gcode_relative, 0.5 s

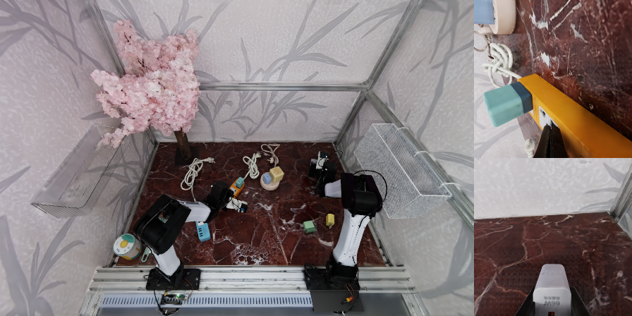R 538 -371 50, 93 -10 -35, -11 -99 0, 28. L 358 88 41, 68 -39 -63, -54 31 -78, 0. Camera -122 64 890, 64 0 -77, 0 -100 0

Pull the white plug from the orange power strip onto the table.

T1 G91 G1 X0.1 Y0.5 Z1.0 A-0.2 B0.2 C0.3 S45.5
